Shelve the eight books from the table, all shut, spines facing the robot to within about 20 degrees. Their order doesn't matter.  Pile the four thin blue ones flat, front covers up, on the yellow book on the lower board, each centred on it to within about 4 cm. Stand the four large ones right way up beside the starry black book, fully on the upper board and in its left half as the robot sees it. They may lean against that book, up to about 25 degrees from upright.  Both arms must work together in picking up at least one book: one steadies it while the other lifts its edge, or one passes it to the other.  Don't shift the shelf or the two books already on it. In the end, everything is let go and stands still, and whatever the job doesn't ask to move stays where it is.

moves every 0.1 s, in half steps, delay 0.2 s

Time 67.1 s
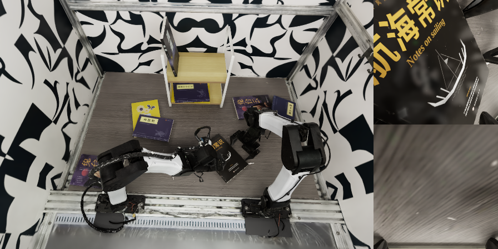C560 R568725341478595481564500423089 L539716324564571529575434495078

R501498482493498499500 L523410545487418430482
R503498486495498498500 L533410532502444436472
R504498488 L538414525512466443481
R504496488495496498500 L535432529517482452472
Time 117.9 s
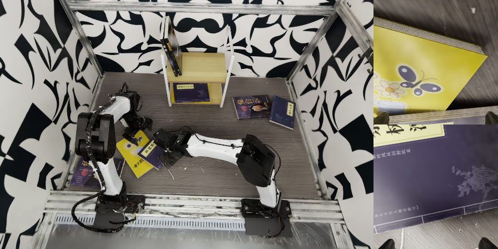C560 R486715333478595522569499573076 L452717357520597485557501582090

R515518494493500492500 L503502492
R510506494496500495500
R506502493
R503500497
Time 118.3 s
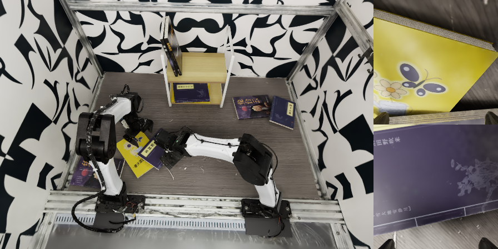C560 R488719332481596519568499573076 L452718355520597483557502582090

hold
hold
hold
hold
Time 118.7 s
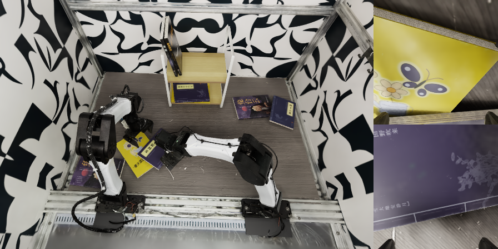C560 R489719332482597518568499573076 L452718355520596483557502582090

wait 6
R497514503501496502500 L500514500502496499500
R497528503501490502500 L497530499502492499500
R497534503501490502500 L498534501502492499500
R503538503500494500500 L499528507504494498500
R505534502 L500522511
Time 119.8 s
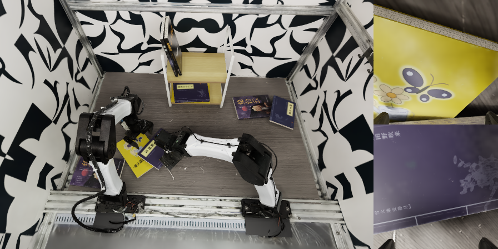C560 R488720332481597518567499574076 L452721354521596483556503583090

R504530505 L501526508502496499500
R504528505 L509526501
R506530504 L515524494498496496500
R504524505501498502500 L523524486
